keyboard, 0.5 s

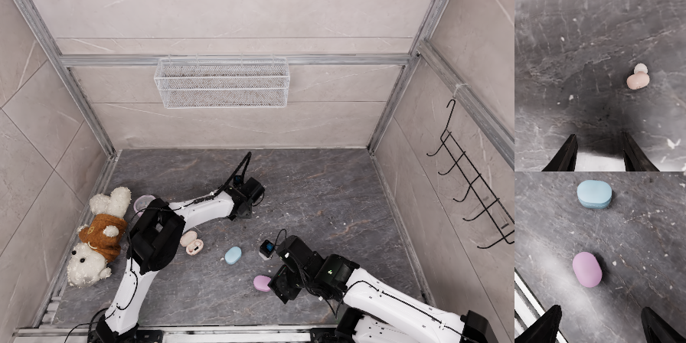R 67 783 272, -38 87 31, 62 0 78, 76. L -78 865 539, -14 86 48, 99 13 6, 43. Camera 891, 0 77 64, 100 0 0

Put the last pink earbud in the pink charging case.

L> d16 f9 w17 i11 q8 z2
